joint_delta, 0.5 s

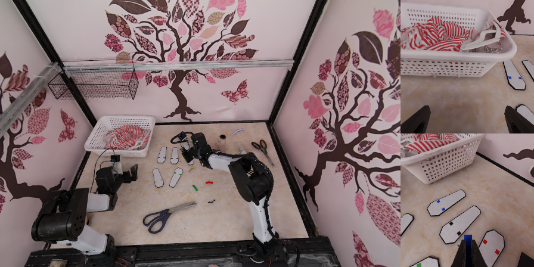R joints 32 119 75 9 -13 -9, 458 22 99, 57 61 -54, 74 -68 1, 8. L joints 4 91 20 48 11 0, 379 302 82, 92 -12 -38, -10 -99 7, 94. Camera -128 -49 894, 66 -3 -75, -4 -100 0

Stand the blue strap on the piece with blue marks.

R508643718371351375495
